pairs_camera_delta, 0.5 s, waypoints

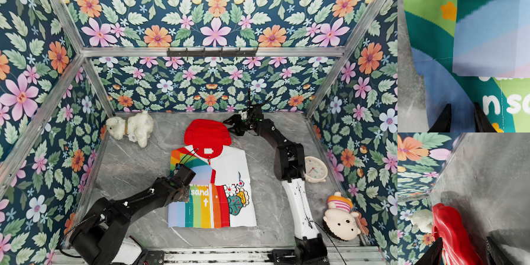R 154 -36 1127, -75 2 66, 48 70 52, 54. L -85 260 897, 2 28 96, 100 7 -4, 27. Camera 902, 0 -61 -79

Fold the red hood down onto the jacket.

R: position x=-8 y=+0 z=-13 rotation rx=+8.1 ry=-4.7 rz=-1.3 grip=+1 | L: position x=+2 y=+1 z=+0 rotation rx=-0.2 ry=+0.6 rz=+0.6 grip=-27
